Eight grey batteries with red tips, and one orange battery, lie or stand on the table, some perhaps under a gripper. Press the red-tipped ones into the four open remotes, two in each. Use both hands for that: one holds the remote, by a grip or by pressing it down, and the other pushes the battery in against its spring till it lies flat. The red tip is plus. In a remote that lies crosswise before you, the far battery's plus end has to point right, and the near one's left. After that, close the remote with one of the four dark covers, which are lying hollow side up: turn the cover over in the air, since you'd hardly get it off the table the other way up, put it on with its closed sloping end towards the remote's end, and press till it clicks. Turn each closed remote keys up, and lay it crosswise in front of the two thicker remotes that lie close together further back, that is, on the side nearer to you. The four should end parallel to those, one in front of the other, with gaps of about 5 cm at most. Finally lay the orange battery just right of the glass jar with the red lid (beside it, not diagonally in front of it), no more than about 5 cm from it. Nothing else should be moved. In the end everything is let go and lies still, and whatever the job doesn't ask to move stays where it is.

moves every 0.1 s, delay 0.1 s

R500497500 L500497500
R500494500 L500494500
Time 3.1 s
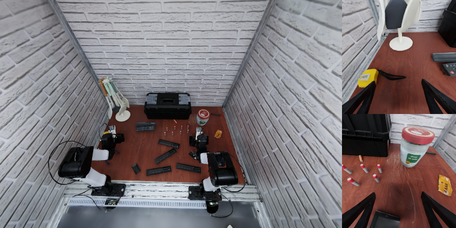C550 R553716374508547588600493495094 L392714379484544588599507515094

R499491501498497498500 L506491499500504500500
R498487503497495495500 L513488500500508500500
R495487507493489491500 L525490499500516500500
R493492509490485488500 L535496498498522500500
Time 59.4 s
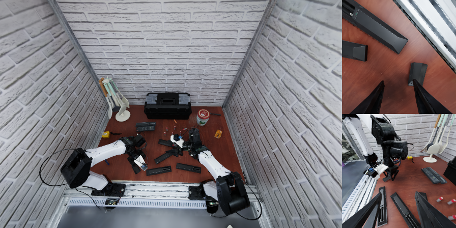C550 R495682334403521508510508599068 L448722320515598488428502430060

R487468491506496516500 L486498473504507507500
R489469493506497514500 L487497475502505506500
R488471495507498511500 L490499481501503504500
R487477497506499509500 L493501485500501502500
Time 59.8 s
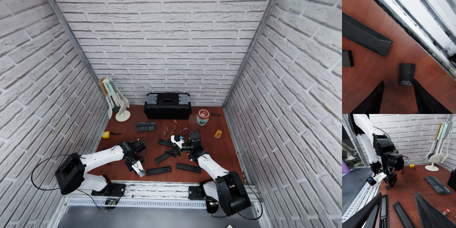C550 R493678331401510505506507600068 L444723315507599492423500436060

R487482499505499507500 L494503486499501501500
R488487501503501506500 L497503488499501500500
R490490503502502505500 L500501490
R490492504502503504500 L503501492500501497500
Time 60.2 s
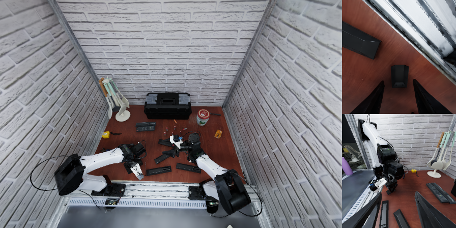C550 R489674329400503501501505600068 L441726312500600493423496437060

R489494506502503503500 L504502494499500496500
R491495507501504502500 L505501495499500496500
R493495507501504501500 L506499495499500495500
R496494507502504501500 L506497495498500496500
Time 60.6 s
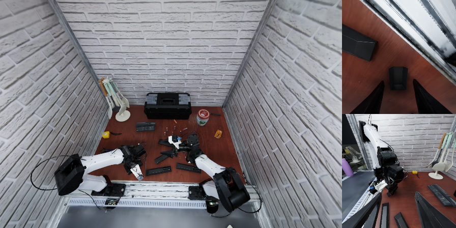C550 R487674328400502501501505600068 L441727311500600494422497437060

R496494507502503501500 L505497494498500496500
R496494506502503502500 L505496494498500496500
R496494506502503502500 L505496494498500496500
R497494506502503502500 L505497494497501496500
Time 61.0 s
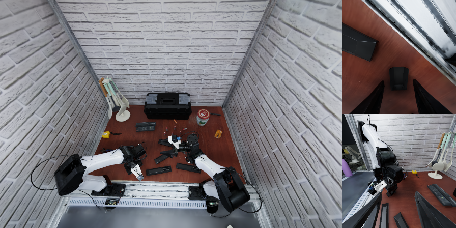C550 R487674329400502502502505600068 L441727312501600495423497437060

R498495505 L504497494497500497500
R499495504 L502499495497500498500
R499496502 L501499496
R500497501 L500499497
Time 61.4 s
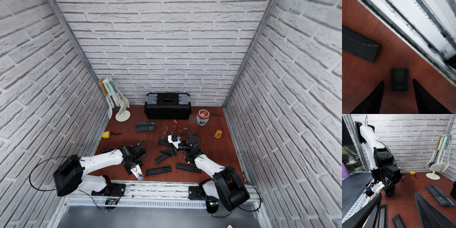C550 R486673330400501504504504600068 L442726311503600494422499437060

L499500498
L498500499
L498500499
hold
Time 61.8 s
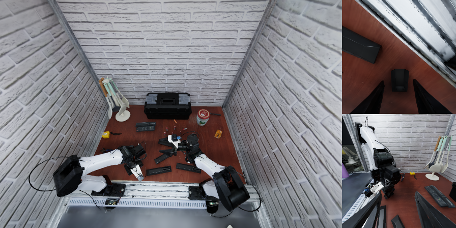C550 R486672330400501505505503600068 L442726310504600493422499437060

hold
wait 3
L500507501
L499513500501501500500
L499516501
